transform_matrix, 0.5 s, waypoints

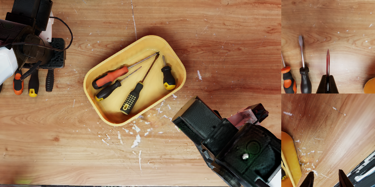R 176 -138 120, 17 0 -99, -84 -52 -15, 40. L 369 232 59, 16 2 -99, -1 -100 -2, 4. Camera 159 4 757, 17 0 -99, 1 -100 0
right matrix: 0.516 -0.840 0.168 0.176 -0.853 -0.523 0.003 -0.138 0.085 -0.145 -0.986 0.120; gripper: 0.040
left matrix: 0.987 -0.010 0.162 0.369 -0.014 -1.000 0.020 0.232 0.162 -0.022 -0.987 0.059; gripper: 0.004

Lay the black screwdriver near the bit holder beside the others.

right matrix: 0.516 -0.840 0.167 0.176 -0.852 -0.523 0.002 -0.138 0.085 -0.144 -0.986 0.120
left matrix: 0.982 0.002 0.191 0.376 0.001 -1.000 0.006 0.247 0.191 -0.005 -0.982 0.033; gripper: 0.000
